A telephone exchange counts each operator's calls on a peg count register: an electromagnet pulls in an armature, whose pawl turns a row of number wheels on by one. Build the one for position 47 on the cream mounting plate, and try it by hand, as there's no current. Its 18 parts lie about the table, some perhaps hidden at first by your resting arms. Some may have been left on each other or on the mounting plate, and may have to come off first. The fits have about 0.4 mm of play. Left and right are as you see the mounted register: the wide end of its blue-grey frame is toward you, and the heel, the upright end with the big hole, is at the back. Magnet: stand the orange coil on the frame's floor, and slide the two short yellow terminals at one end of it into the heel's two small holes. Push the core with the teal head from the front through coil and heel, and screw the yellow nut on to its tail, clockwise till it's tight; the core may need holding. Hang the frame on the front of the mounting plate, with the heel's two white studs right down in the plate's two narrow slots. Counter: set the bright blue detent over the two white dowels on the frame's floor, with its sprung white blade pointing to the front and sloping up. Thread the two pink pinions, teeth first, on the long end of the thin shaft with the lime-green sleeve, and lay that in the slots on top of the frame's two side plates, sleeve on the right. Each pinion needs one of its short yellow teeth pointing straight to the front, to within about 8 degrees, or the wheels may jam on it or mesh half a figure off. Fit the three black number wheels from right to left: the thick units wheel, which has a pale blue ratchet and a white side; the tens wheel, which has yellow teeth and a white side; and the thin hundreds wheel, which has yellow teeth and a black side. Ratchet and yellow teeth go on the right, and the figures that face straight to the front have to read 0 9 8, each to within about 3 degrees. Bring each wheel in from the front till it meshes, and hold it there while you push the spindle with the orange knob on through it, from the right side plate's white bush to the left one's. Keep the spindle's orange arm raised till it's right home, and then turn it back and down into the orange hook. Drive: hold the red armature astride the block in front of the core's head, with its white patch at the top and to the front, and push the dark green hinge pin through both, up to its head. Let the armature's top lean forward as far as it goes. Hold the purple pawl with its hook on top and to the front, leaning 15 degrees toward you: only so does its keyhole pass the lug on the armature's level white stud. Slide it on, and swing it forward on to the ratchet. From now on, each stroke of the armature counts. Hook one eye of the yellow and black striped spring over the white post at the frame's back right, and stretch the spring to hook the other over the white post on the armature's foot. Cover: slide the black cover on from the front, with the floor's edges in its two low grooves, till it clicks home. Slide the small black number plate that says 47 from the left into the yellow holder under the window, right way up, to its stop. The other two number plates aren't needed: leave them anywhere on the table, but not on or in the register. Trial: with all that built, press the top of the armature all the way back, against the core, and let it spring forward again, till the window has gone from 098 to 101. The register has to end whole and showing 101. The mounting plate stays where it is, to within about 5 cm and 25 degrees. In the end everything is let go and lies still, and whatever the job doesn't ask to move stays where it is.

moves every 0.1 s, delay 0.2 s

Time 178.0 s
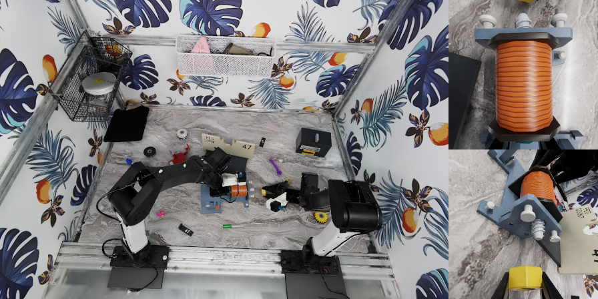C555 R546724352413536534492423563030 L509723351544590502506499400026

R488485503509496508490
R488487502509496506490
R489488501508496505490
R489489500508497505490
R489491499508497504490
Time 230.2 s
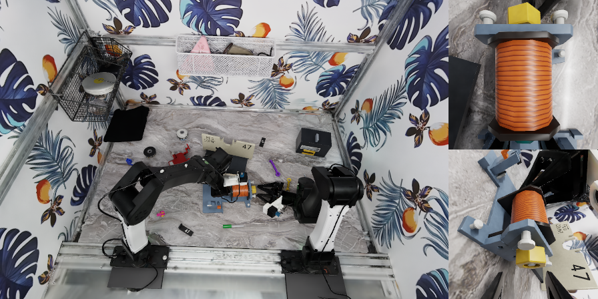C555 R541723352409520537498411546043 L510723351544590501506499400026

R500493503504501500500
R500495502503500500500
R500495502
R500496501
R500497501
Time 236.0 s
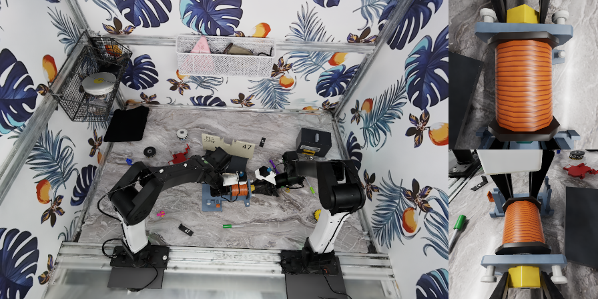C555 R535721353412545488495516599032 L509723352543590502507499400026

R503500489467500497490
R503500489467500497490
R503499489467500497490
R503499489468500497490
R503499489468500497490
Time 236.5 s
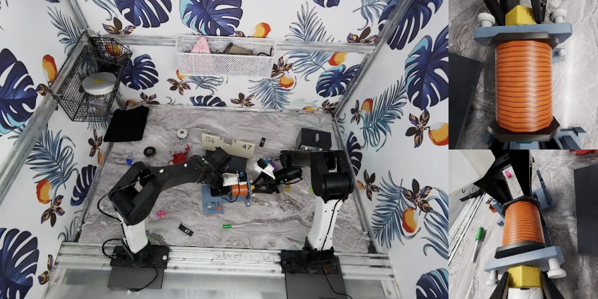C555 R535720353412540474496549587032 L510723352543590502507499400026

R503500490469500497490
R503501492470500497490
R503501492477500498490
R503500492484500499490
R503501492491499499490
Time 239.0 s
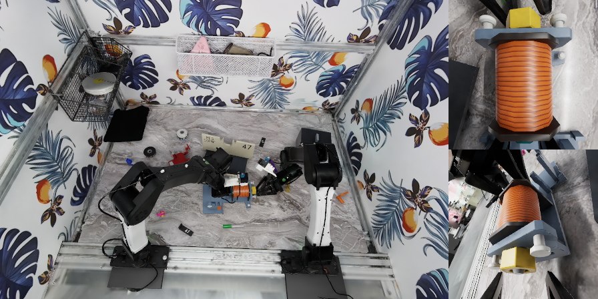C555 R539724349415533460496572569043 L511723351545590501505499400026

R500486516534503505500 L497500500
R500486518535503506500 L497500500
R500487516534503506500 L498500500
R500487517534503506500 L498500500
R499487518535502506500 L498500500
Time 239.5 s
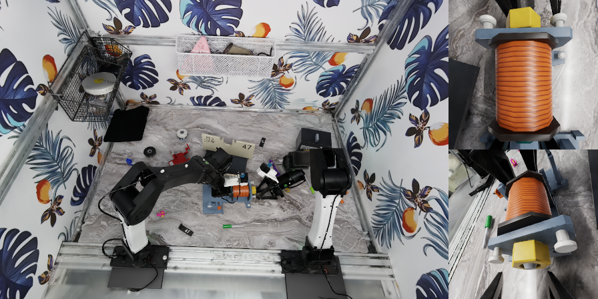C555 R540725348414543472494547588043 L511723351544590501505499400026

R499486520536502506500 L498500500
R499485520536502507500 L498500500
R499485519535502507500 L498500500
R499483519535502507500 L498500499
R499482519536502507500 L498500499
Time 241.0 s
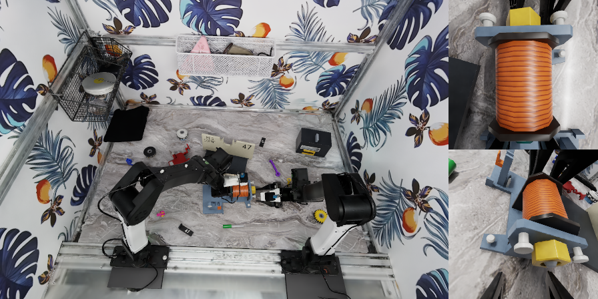C555 R540727349412543519494451587043 L510723351544590502505499400026

R499470517540498508500
R499472514539498508500
R499475510537497507500
R499480508534498505500
R500484507524499504500
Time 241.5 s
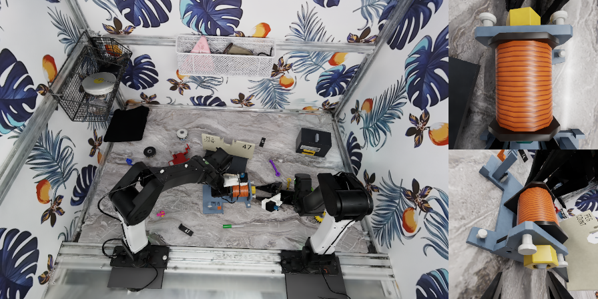C555 R540724351410529532496421562043 L510723351544590502505499400026

R501488505514500502500
R502489505508501502500
R502491505505501501500
R502491505504500502500
R502491505504500502500
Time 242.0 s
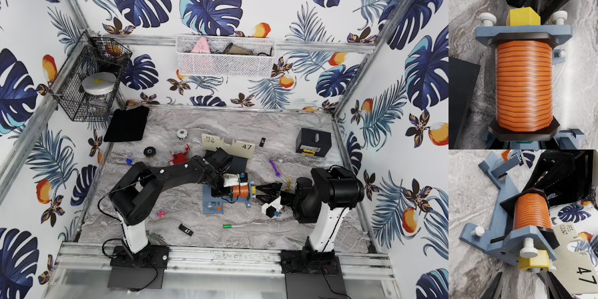C555 R539723351409523535497413549043 L510723351544590502505499400026

R501491505504500502500
R501491504504500502500
R501491504503500501500
R500492503
R500493502
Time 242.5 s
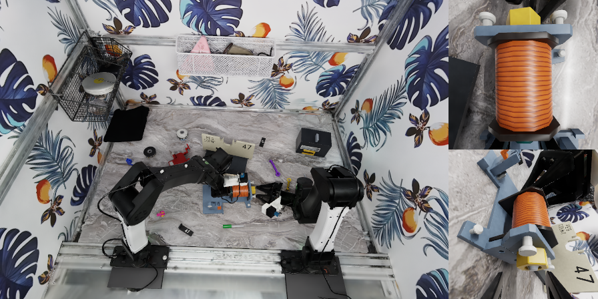C555 R540723352409522536497412548043 L510723351544590502505499400026

R499493502
R499494501
R499496500
R499499499
hold
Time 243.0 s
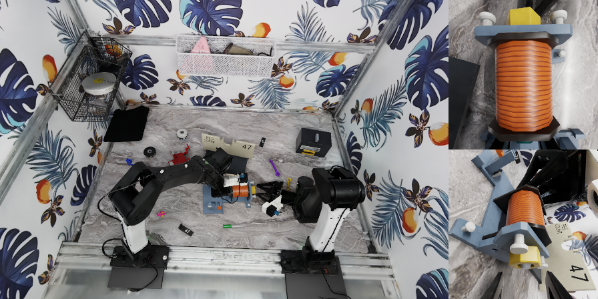C555 R540721353410521537498411546043 L510723351544590502505499400026

hold
hold
R497500498500499501500
R494499498500498501500
R495499498
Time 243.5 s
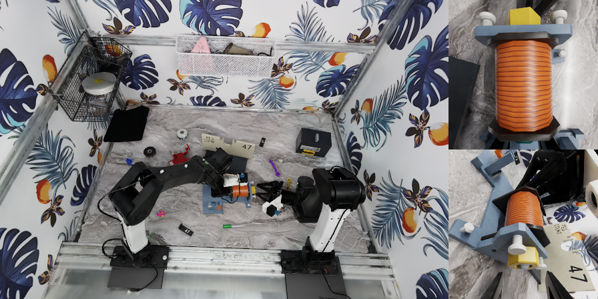C555 R540721352409521536498411546043 L510723351544590502505499400026

R493500498
R491501499
R490501499
R490503499
R494504501
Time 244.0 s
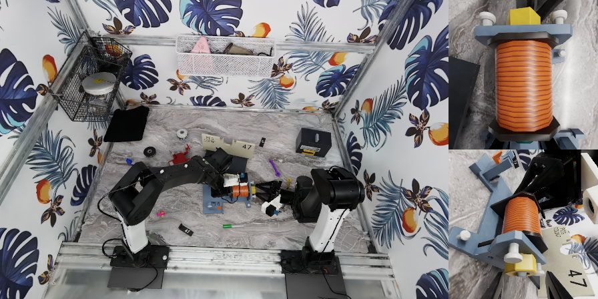C555 R537720352408519534498411546043 L510723351544590502505499400026

R497505502
R500504502499502499492
R500505501499502499492
R500505501499502499484
R500503502500502499484
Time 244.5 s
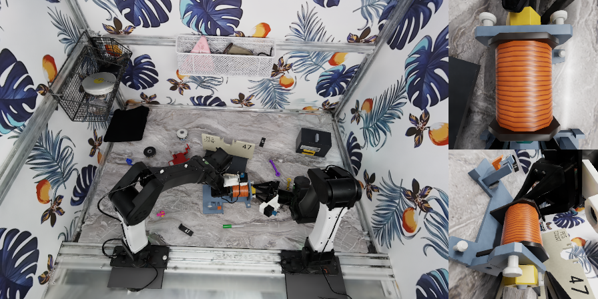C555 R536720351408519533498412547036 L510723351544590502506499400026

R500502502501502499484
R500502502501502499484
R500502501501501499492
R500501501500501499492
R500501500500501499492
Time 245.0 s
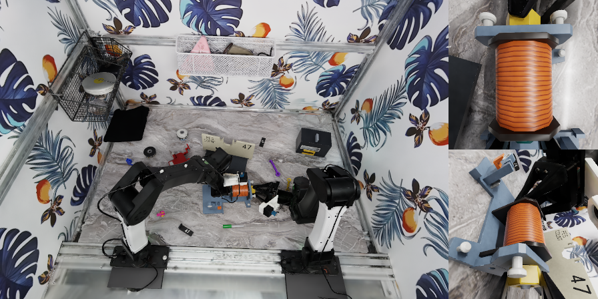C555 R536721351408519534498411546033 L510723351544590502506499400026

hold
hold
hold
hold
R500502499495500499490
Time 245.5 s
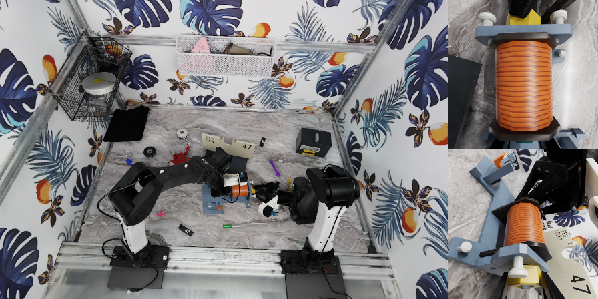C555 R536721351408520535498411546033 L510723351544590502506499400026

R500504498490500499490
R500505497486500499490
R500507496483499499490
R500507496479499499490
R500507495475499499490
R500507495471500498490
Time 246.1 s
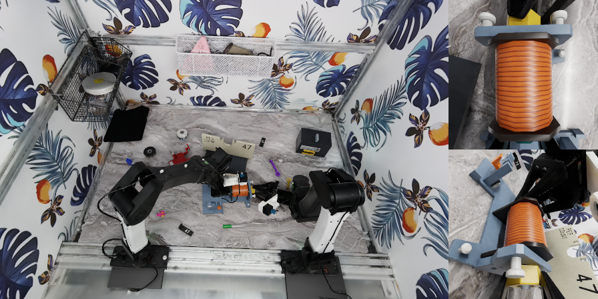C555 R535721351409524533497416554032 L510723351544590502506499400026

R500506494469500498490
R500506494468500498490
R500506494468500498490
R500505493468500497490
R501505493467500497490
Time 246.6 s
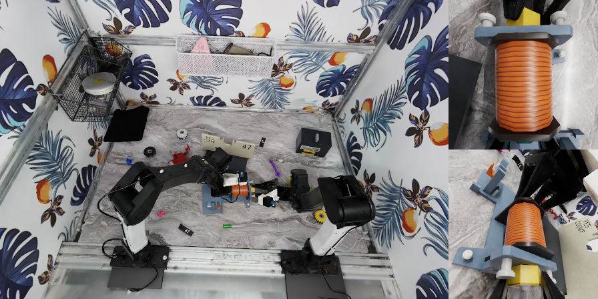C555 R535720352409534524496435576032 L510723351544590502507499400026

R502505492467500497490
R502505492467501497490
R502504491468501497490
R502504492466501497490
R502504492464502497490
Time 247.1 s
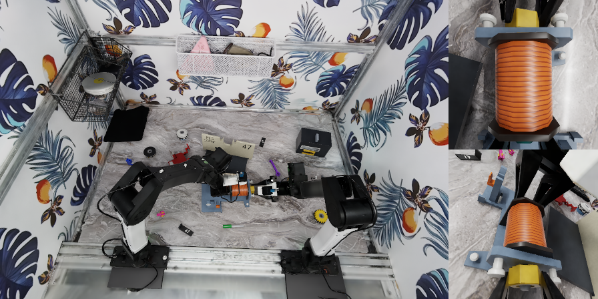C555 R535720352410541512493458591032 L510723352544590502506499400026

R503504492462503497490
R503504492464503496490
R504503492466502497490
R504503492467502497490
R504502491467502497490
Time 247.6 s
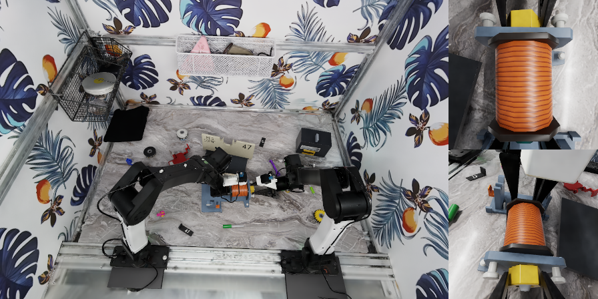C555 R535720352411545497493493599032 L510723351543590502506499400026

R503502491467502497490
R503502491467501497490
R504501491466501497490
R504501491467501497490
R504502492469501497490
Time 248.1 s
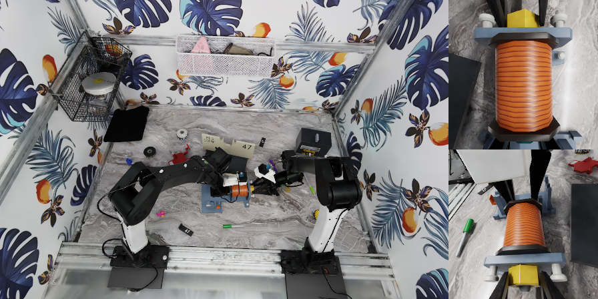C555 R535720352412544482493526596032 L510723351543590502506499400026

R503503493469502497490
R503504492474502498490
R503505490477503497490 L499502498
R503506489479504497490 L499502497
R503506488480504497490 L499503497
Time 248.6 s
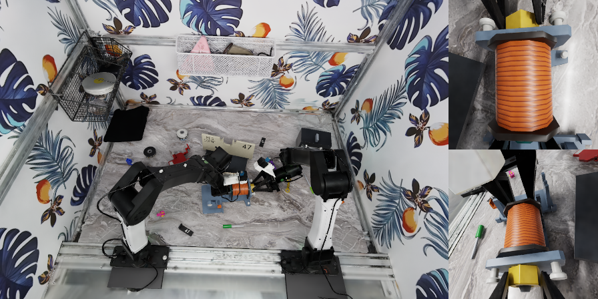C555 R535719354413541474491539592032 L510722352544590503509499400026

R502506488480504497490 L499503497
R503506488480504497490 L499502497
R502506488480504497490 L499503497
R502506488480504496490 L499503497
R502506488481504496490 L499503497
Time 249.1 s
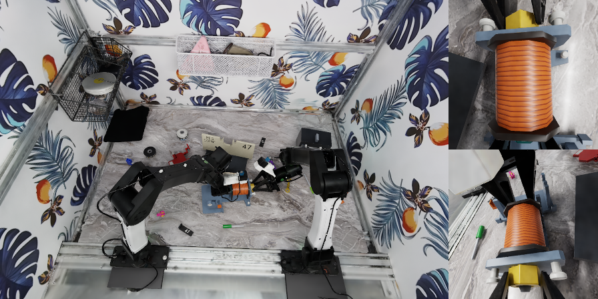C555 R535719354412540474491539592032 L510722352544590503509499400026

R503506488481503496490 L499503497
R502506488481503496490 L499503497
R502506488481503496490 L499503497
R502506488481503496490 L499503497
R503506488481503496490 L499503497
R503506487482503496514 L499503497
R503506487483503496506 L499503496
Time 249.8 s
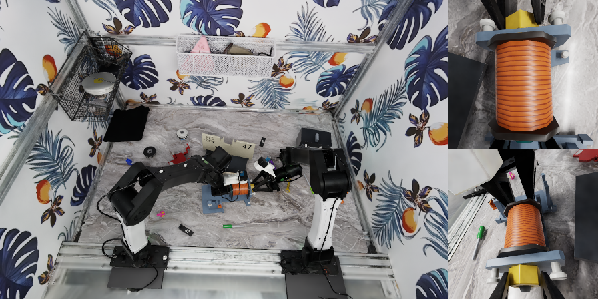C555 R535719354412540474491540591032 L510722352544590503508500400026

R507505491488501498500 L499503496
R511504495494500499500 L499504496
R514503500501500500500 L499503496
R516503504506500500500 L499504496
R515505503513502499507 L499504496
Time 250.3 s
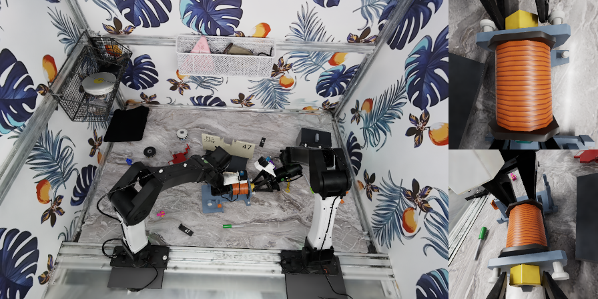C555 R535719354412538473489541591036 L510722352544590504508500400026

R512507502521503499507 L497504496
R511508500527504499507 L496504496
R509508503531503498506 L495503498497498502490
R503499510535502501500 L497500503499497501490
R500489518540501505500 L497500504500497501490
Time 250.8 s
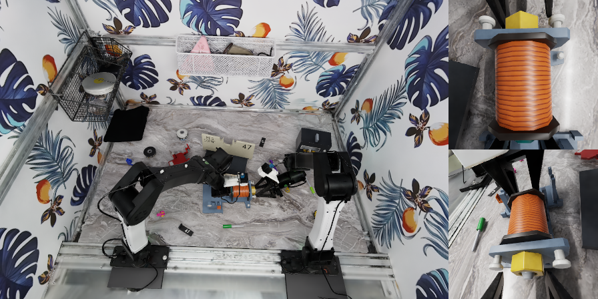C555 R539724348413544479493531595043 L511723350545589501503499400026

R499484521541500506500 L497500504500497501490
R498483521541500507500 L497500504500497501490
R498483520541499507500 L497500503500497501490
R498482519541499508500 L498500503
R498480520542498508500 L498500503
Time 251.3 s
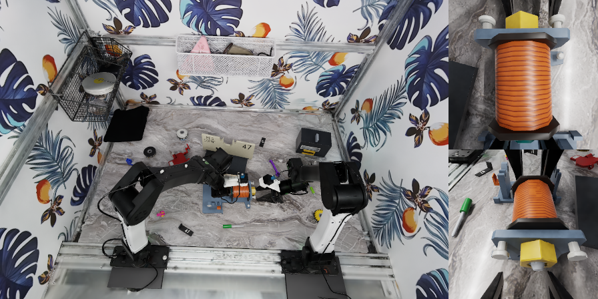C555 R540725348413548496494498600043 L511723350545589500504499400026

R498479520542498508500 L498500503
R498477520543498508500 L498500503
R498475520544498508500 L498500503
R498474519544497508500 L499500503
R498472520544497508500 L499500503
